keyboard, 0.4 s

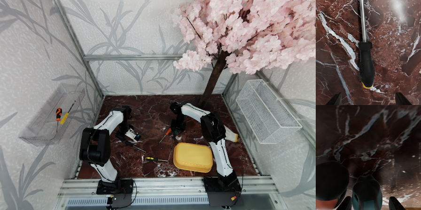R 131 864 461, -15 95 -26, 95 6 -29, 45. L -214 805 388, -3 99 -12, -46 -13 -88, 62. Camera 886, 0 77 64, 100 0 0

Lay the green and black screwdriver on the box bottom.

R> x3 L> w1 x1
